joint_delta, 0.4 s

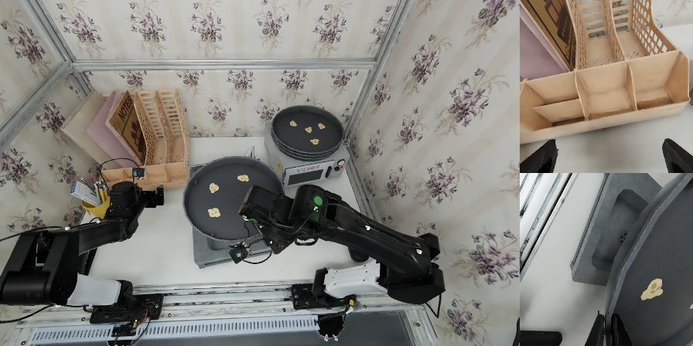R joints 66 69 85 -87 12 -58, 112 -113 267, 33 23 -92, 76 51 40, 5. L joints -3 83 27 29 -3 5, 385 292 107, 89 1 -45, -4 -99 -10, 88. Camera -151 -71 844, 62 -6 -78, -7 -100 2

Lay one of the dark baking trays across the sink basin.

R651527511501567636495
